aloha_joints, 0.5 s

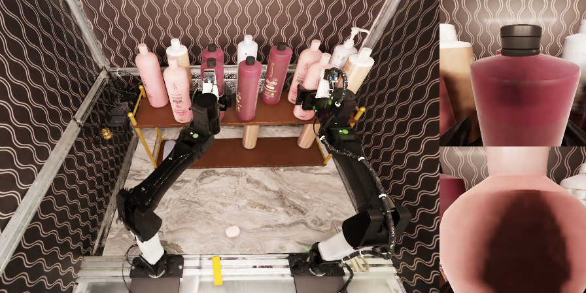R joints 5 89 94 -3 2 -1, 499 -283 469, 100 2 1, 2 -100 0, 92. L joints -35 100 105 2 -35 3, 479 83 493, 100 1 10, 1 -100 1, 91. Camera -122 51 907, 63 1 -78, -1 -100 -2
[-0.619, 1.752, 1.841, 0.032, -0.618, 0.047, 0.99, 0.081, 1.555, 1.634, -0.053, 0.039, -0.011, 1.00]

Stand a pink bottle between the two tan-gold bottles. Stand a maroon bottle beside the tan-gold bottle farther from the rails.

[-0.609, 1.807, 1.872, 0.023, -0.603, 0.045, 1.00, 0.070, 1.580, 1.654, -0.033, 0.025, -0.003, 1.00]
